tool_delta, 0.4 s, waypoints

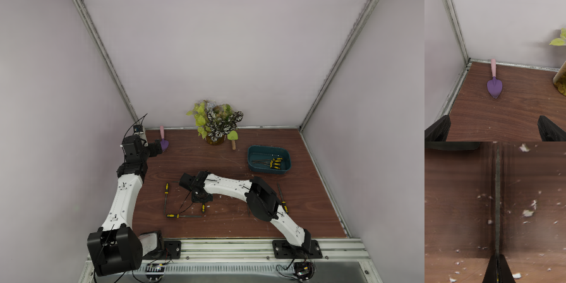R -61 875 353, 0 99 16, 100 0 1, 3. L -318 622 525, -13 44 89, 99 -1 15, 93. Camera 897, -1 76 65, 100 2 0

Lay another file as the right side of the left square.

R500500501500500500535 L500500500500500500500
